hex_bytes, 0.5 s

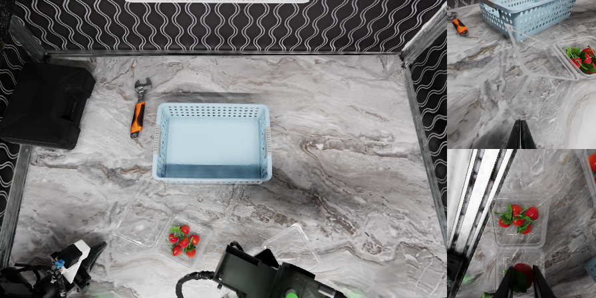R 90 646 -61, -2 100 2, -50 -3 87, 21. L -279 726 -4, 58 47 67, 75 1 -66, 0. Camera 772, 2 95 32, 100 -2 0

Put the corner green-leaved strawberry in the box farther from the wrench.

7F87F87FD800800800D41800800800800800800FFF
